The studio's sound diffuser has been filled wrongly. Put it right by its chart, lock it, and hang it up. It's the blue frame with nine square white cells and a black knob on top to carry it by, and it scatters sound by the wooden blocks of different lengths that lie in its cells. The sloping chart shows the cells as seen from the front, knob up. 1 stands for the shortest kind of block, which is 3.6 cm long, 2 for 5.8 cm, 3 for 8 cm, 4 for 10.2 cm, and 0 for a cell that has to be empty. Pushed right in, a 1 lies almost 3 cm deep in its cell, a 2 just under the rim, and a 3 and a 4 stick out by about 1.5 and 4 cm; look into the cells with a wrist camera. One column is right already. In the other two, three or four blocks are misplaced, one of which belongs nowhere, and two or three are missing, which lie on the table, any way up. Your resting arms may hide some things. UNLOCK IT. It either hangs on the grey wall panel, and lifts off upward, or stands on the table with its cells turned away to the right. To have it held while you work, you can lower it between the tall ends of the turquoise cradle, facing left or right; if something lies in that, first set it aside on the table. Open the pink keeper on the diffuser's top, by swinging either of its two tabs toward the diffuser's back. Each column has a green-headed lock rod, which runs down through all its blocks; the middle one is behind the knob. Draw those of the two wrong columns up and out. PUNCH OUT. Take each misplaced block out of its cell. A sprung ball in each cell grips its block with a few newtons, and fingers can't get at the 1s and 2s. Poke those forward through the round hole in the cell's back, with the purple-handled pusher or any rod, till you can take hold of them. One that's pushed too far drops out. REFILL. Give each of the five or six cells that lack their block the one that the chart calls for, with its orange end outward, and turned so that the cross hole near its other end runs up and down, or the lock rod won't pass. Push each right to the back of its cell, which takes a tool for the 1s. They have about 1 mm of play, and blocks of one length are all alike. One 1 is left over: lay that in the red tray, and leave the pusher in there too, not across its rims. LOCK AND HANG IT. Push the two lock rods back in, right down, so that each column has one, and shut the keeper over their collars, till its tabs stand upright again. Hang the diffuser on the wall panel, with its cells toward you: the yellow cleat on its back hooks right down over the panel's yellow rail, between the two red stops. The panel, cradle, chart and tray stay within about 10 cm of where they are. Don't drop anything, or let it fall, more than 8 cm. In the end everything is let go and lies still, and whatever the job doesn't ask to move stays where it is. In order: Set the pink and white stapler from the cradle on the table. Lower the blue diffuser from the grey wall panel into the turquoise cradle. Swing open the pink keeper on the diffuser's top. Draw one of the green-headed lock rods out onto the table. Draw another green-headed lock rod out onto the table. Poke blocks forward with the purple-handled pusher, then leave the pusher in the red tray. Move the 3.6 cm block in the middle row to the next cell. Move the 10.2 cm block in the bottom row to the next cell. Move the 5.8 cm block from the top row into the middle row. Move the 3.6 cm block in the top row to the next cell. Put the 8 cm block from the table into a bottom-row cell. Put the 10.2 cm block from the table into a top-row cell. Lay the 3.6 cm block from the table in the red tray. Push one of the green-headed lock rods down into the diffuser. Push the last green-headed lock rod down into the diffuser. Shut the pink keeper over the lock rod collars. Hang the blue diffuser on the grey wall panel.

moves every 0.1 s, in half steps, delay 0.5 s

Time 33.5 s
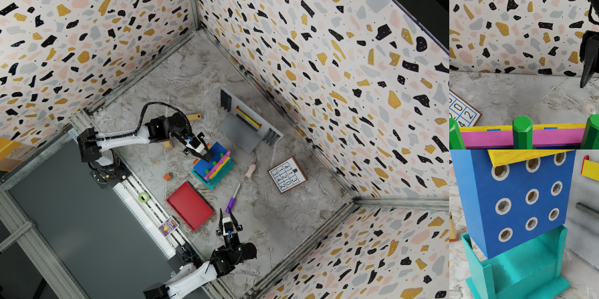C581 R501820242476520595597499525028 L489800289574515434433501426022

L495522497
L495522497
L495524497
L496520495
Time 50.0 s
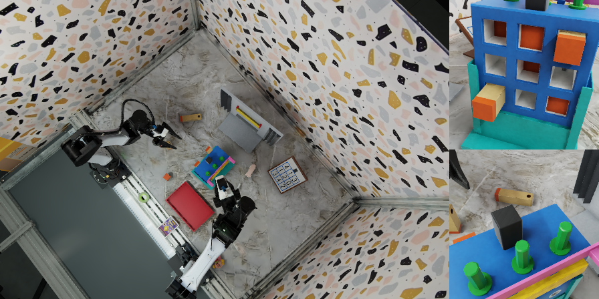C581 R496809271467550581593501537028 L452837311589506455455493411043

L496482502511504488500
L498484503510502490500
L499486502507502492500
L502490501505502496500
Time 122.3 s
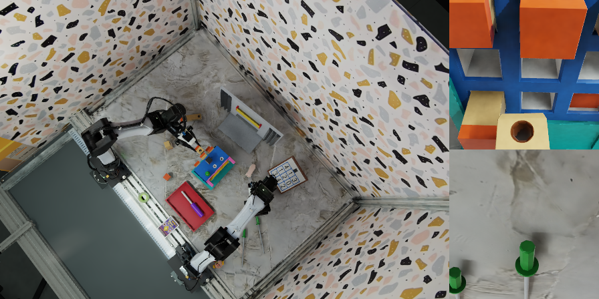C581 R537861235506589456598502519035 L471846308571535439436497423025

L517512523507492504490
L525524512506492506490
L533524503503494506490
L537510487
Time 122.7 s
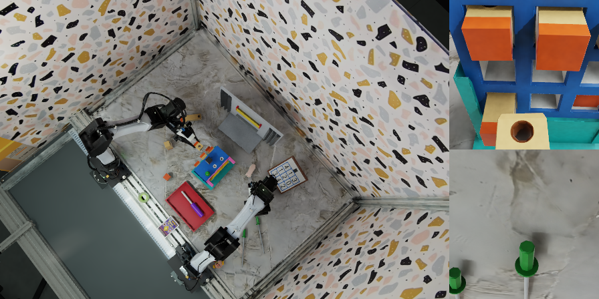C581 R537861235507589456598502519035 L473839311571537441436500423025

L541494473
L534486476
L529482482
L523484492
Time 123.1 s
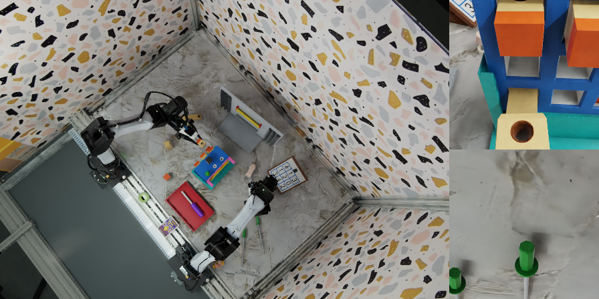C581 R537861235507589456598502519035 L476843314572541445439500421025

L520488493
L518488492
L514488492498502499490
L510486494
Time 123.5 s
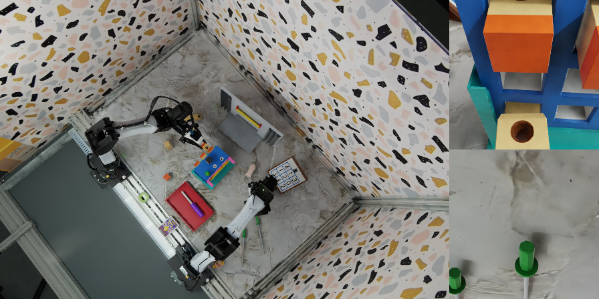C581 R537861235507589456598502519035 L480844309572542445439500421025

L508486498
L505486499
L505488499
L505488499
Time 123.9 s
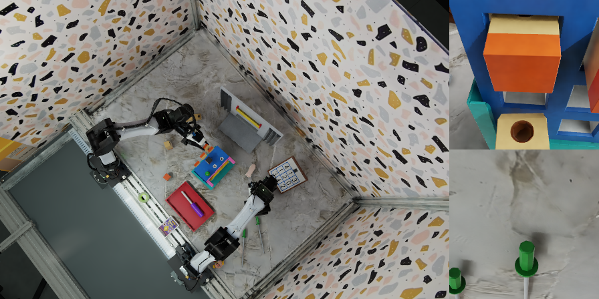C581 R537861235507589456598502519035 L482844308572543445439500420025

L504490498
L500496496
L497500494
L496500495
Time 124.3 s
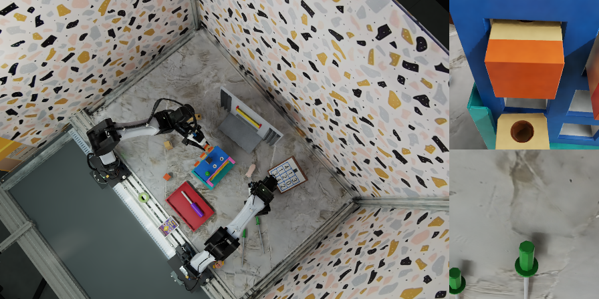C581 R537861235507589456598502519035 L483844308572542445439500420026

L498500496
hold
hold
hold
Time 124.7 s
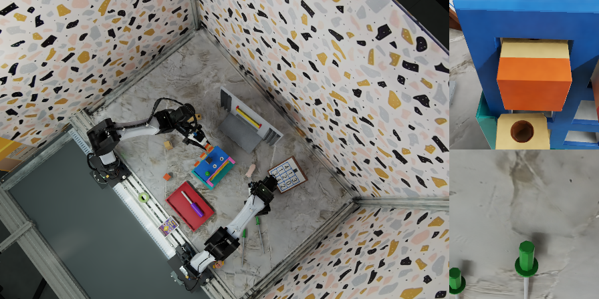C581 R537861235507589456598502519035 L484842308572542445439501421026

L498498499499504497490
L497498498500508496490
L501498498500510496490
L503500499502512497490
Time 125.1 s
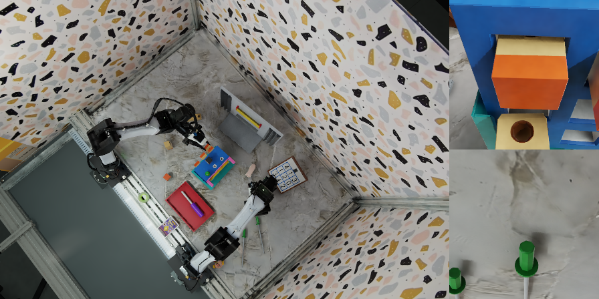C581 R537861235507589456598502519035 L483843308572542445439500421026

L506500497502510497490
L506502494504506498490
L501502494
L502502497
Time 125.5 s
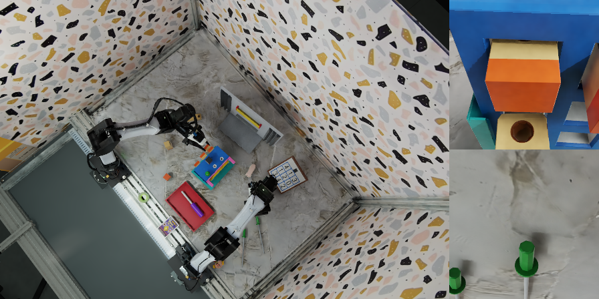C581 R537861235507589456598502519035 L483842307571541442437499422026

hold
hold
hold
hold
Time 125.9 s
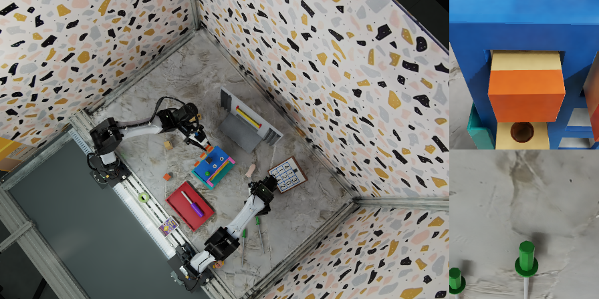C581 R537861235507590456598502519035 L484842307569540440435499424026

L503500502
L507500500502498497490
L509500496
L514500492501494498490
L510504494
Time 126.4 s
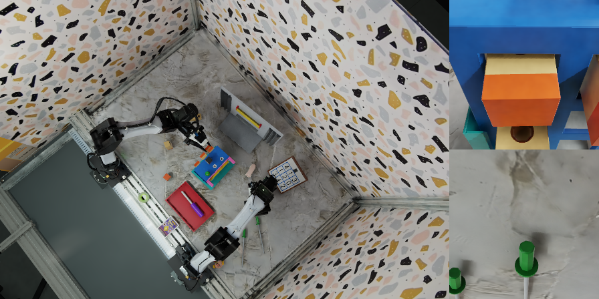C581 R537861235507590456598502519035 L485842306569540440434500425026

L512502491
L513502489
L510500490
L509500492499498497490
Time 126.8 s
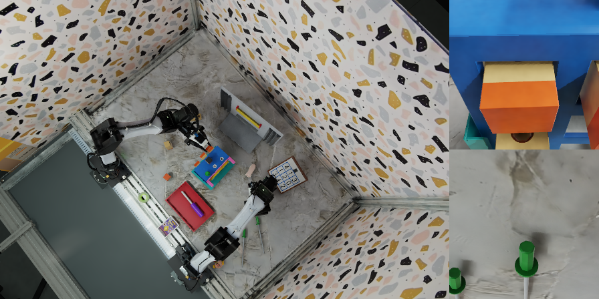C581 R537861235507590456598502519035 L485842306569540440434501425026

L508500493
L506500494
L505500496
hold
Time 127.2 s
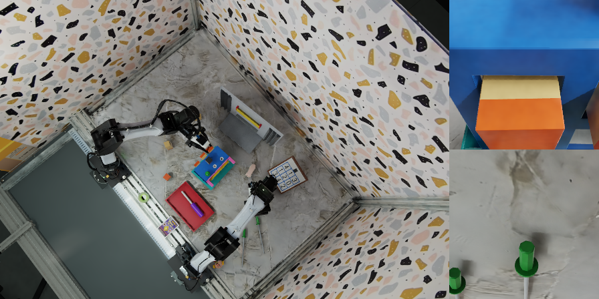C581 R537861235507590456598502519035 L487842304570541441435501424026

hold
hold
L504500498
L504500498
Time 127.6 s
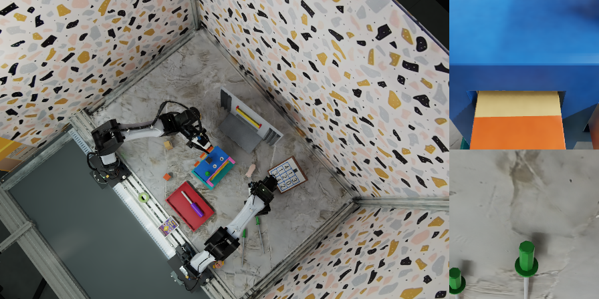C581 R537861235507590456598502519035 L488842304570541441435501424026

L504500498
L504500498498500499516
L503500499500500500516
L500500500500502500515
hold
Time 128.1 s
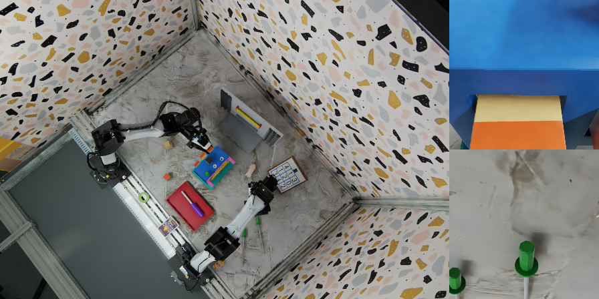C581 R537861235507590456598502519035 L488842303570540441436501424026

hold
hold
L488504509
L474506517
